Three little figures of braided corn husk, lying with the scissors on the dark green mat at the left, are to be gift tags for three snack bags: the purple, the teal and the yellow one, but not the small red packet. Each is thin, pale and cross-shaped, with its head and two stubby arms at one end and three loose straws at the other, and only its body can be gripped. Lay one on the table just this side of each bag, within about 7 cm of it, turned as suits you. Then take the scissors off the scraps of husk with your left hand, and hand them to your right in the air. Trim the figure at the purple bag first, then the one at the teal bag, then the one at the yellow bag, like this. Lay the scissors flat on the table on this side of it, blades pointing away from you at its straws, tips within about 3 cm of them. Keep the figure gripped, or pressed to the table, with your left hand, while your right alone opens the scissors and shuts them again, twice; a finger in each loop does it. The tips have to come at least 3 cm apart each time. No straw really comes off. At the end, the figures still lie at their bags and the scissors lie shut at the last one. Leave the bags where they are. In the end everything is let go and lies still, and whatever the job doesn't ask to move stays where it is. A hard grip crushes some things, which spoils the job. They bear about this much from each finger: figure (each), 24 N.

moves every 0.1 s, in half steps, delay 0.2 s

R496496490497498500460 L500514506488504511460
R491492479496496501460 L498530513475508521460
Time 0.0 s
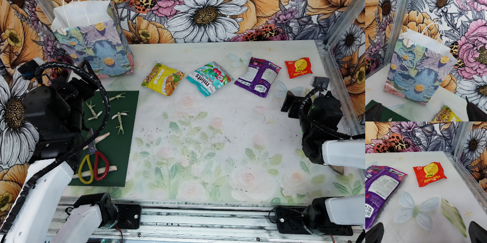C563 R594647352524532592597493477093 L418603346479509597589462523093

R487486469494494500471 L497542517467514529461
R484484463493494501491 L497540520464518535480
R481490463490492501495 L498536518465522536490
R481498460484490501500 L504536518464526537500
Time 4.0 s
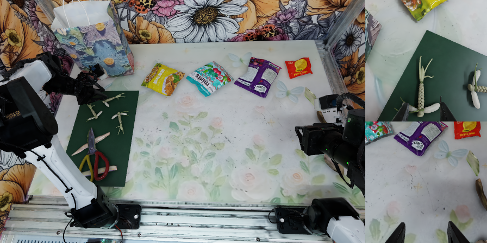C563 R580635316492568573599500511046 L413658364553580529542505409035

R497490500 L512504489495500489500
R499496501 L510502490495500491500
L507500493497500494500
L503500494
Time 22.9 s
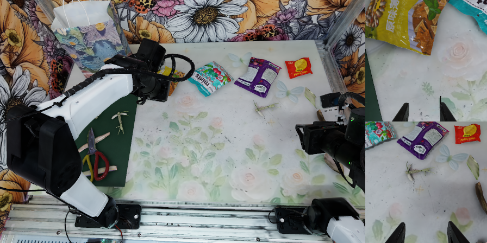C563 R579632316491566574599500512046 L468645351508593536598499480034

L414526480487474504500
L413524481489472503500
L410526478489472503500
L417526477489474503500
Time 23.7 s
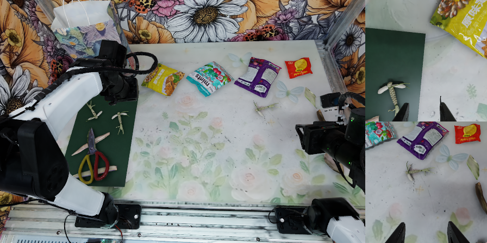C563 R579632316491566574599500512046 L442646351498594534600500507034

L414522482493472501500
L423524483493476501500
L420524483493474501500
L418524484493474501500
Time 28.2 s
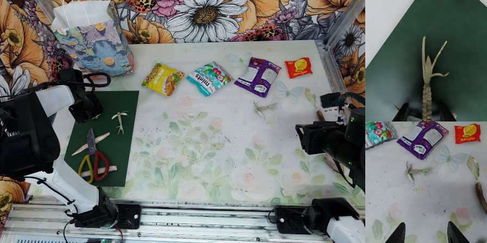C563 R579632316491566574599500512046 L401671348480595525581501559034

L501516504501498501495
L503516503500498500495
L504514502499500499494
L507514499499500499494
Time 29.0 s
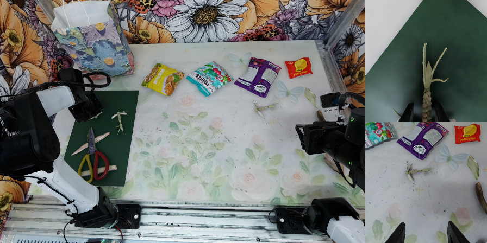C563 R579632316491566574599500512046 L400671349478594527580501560023

L510506496497502497494
L510502496497502497494
L510502493496502496494
L509502495
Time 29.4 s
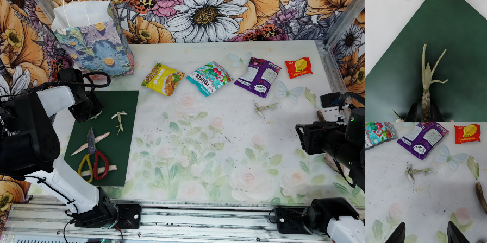C563 R579632316491566574599500512046 L400671349478593528580501560016

L511502495
L511502495
L511502495
L511502495
L510502496
L507500496
L506500497
L506500497
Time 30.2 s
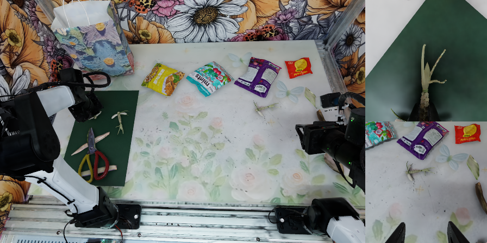C563 R579632316491566574599500512046 L400671349478594527580502560010

L504500499
hold
hold
hold
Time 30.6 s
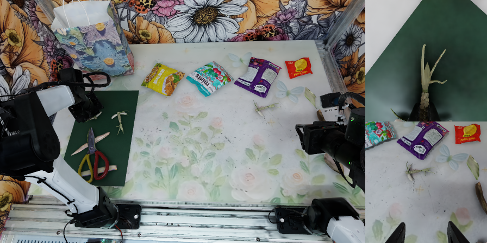C563 R579632316491566574599500512046 L400671349478594526580501560010

L501462501499510499500
L503426500497518497500
L517400503494532497500
L529380511499544499500
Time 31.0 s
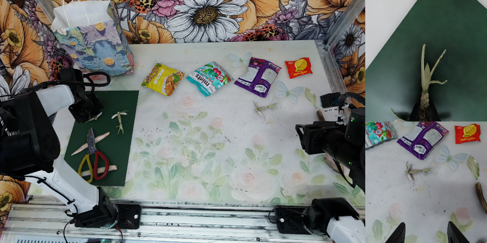C563 R579632316491566574599500512046 L401670348481595524581501559010

L554398510500550500500
L575426506497552500500
L571456502497544500500
L571468504499542501500
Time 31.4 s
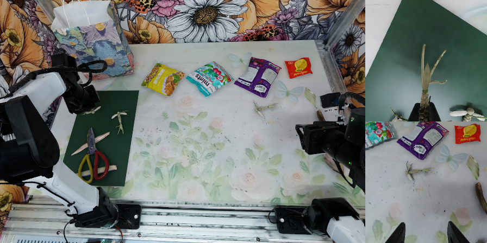C563 R579632316491566574599500512046 L406658348489597521590501543010

L568470510503542503500
L555468517506536503500
L565468521508538503500
L569468523507540502500
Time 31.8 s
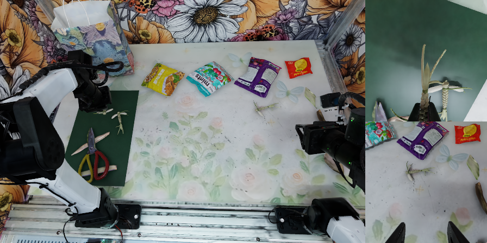C563 R579632316491566574599500512046 L419657346496599515597501523010

L558472520508534503500
L566476520507538502500
L567482519506540503500
L558482520506536503500
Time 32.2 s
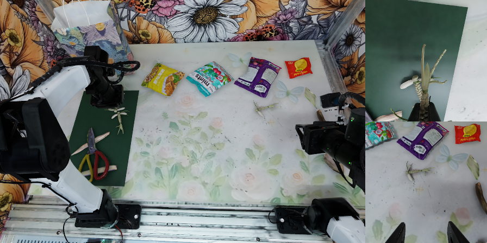C563 R579632316491566574599500512046 L431655347499599515600500504010

L567484521507538502500
L572486520507540502500
L560486520507536502500
L569486520508540500500
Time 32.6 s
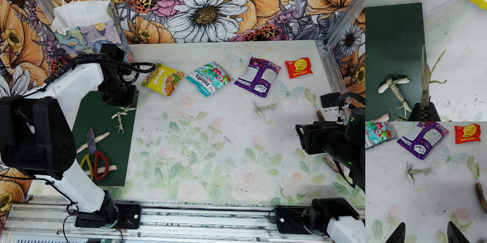C563 R579632316491566574599500512046 L441655347502599512599500486010

L575486520508542500500
L563486520508536500500
L572486520510538499500
L575486520510540499500
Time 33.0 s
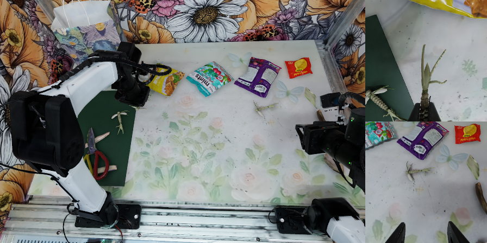C563 R579632316491566574599500512046 L451655348504599511595500469010

L565486521511536497500
L573486521511540497500
L577488520513542496500
L569486523513536496500
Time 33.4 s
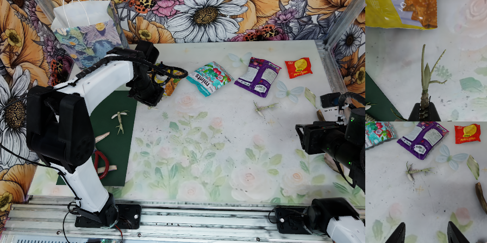C563 R579632316491566574599500512046 L464655348506599509587499450010

L576488522513540493500
L580490523513542493500
L572490523513536493500
L579490522514540492500
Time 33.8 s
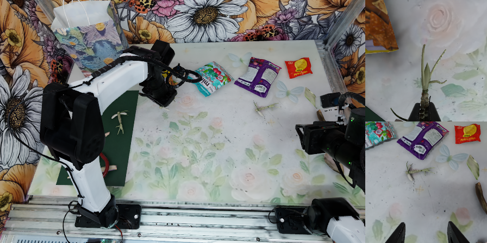C563 R579632316491566574599500512046 L475655349509599509576499435010

L583490520514542492500
L573488524514538492500
L580490523514540489500
L583490520513542488500
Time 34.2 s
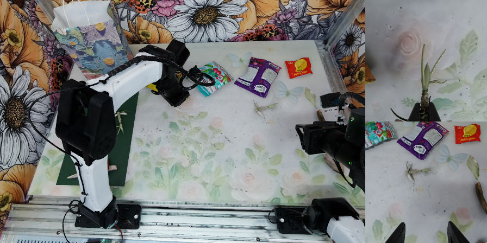C563 R579632316491566574599500512046 L486656350513599509562499422010

L569490520512534489500
L573490519513536488500
L573492516512536489500
L573498519512538486500
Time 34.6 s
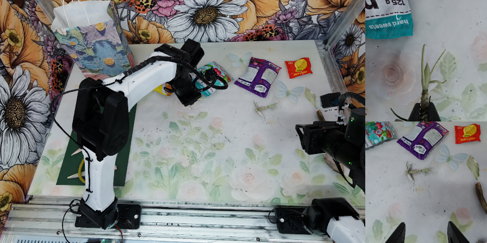C563 R579632316491566574599500512046 L497657351518598508548498412010

L572506517512536486500
L558514514510532488500
L549516520512530486500
L542514521513526485500
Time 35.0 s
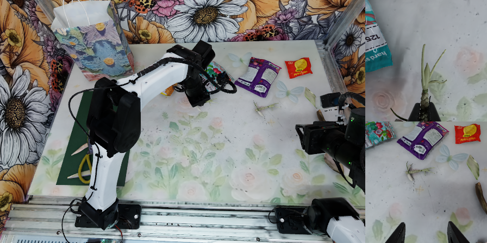C563 R579632316491566574599500512046 L505660351521598504533497406010

L536512523513526485500
L532512522514522486500
L528516520513518488500
L522512517512512489500
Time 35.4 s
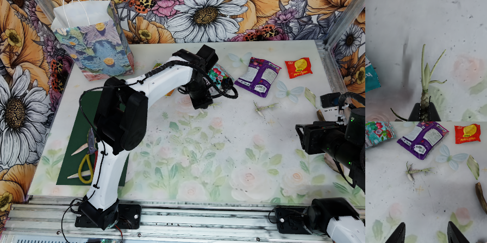C563 R579632316491566574599500512046 L509665351524597502523496403010

L519514515510510490500
L517514515509508492500
L517516515509506492500
L515516513507506493500
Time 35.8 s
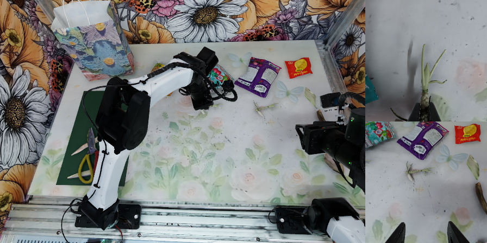C563 R579632316491566574599500512046 L510667352526596502518497402010

L514516512507504493500
L514516512507504493500
L512510513507504493500
L514506514507504493500
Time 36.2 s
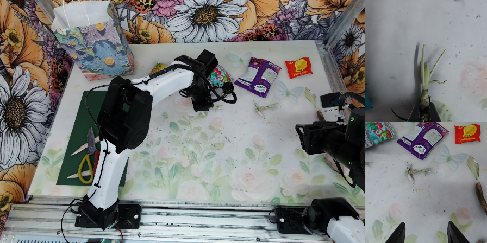C563 R579632316491566574599500512046 L510670352527596502518497402010

L512504513507504493500
L512504513509504495500
L512502513509504495500
L511502512509504495500
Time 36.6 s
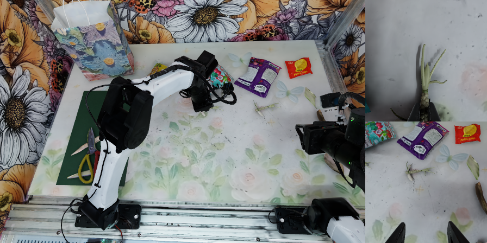C563 R579632316491566574599500512046 L511671352527596502518497402010

L510502510507504496500
L507500507506502497500
L507500507
L507500507
